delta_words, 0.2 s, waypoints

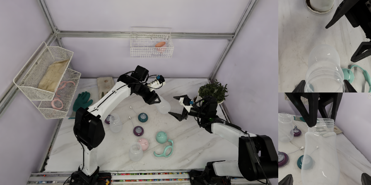R 207 671 478, -88 18 43, 37 -30 88, 92. L 110 631 496, 70 70 13, 34 -18 -92, 48. Camera 870, 2 76 65, 100 -2 0

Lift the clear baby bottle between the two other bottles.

R right 0 tipaway 0 open 1 L right 8 up 15 away 3 tipaway 1 cw 1 tipright 2 close 5
